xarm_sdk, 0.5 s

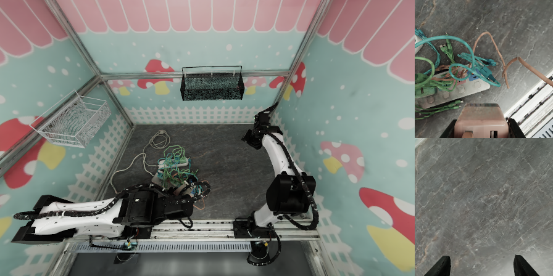R 411 -319 189, 48 4 -87, -46 -84 -29, 57. L 98 16 211, 46 -31 -84, -66 -74 -9, 40. Camera -58 -76 795, 63 0 -77, -1 -100 0
right.set_servo_cartesian([411.2, -319.5, 188.6, -161.6, -22.9, -36.3])
right.set_gripper_position(520)
left.set_servo_cartesian([97.7, 15.6, 210.9, -173.8, -32.8, -45.1])
left.set_gripper_position(368)

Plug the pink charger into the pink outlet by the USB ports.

right.set_servo_cartesian([393.5, -358.1, 178.3, -179.6, -24.2, -25.5])
right.set_gripper_position(528)
left.set_servo_cartesian([115.2, 51.5, 107.5, -179.4, -25.6, -24.2])
left.set_gripper_position(0)
